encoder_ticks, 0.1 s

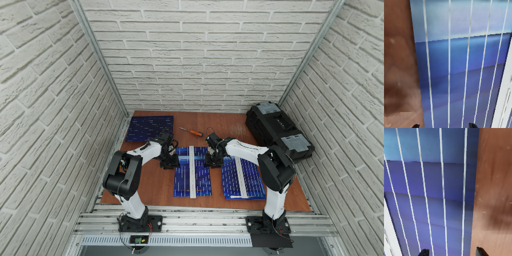R joints 38 111 75 -45 -15 37, 285 -37 40, -3 30 -95, 2 -95 -30, 39. L joints -16 99 59 -44 21 -19, 280 159 40, -1 -37 -93, 4 -93 37, 40. Camera -122 63 878, 64 0 -77, 1 -100 0
2476,3305,2905,1534,1882,2464,39,1866,3175,2716,1547,2284,1827,40

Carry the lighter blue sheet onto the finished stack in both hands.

2479,3324,2888,1570,1882,2464,40,1861,3193,2694,1588,2283,1822,40
